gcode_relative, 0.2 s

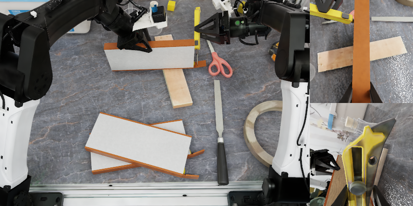R 503 -166 94, 13 95 -30, 30 -32 -90, 36. L 425 -5 115, -1 -64 -77, -100 3 -1, 22. Camera -119 -8 727, 50 -2 -87, -1 -100 2

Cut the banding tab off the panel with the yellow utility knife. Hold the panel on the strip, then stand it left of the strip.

T1 G91 G1 X0.0 Y-0.8 Z-7.3 A0.0 B0.0 C0.0 S0.3
T2 G91 G1 X0.4 Y0.1 Z-0.1 A0.0 B-0.2 C0.0 S0.0
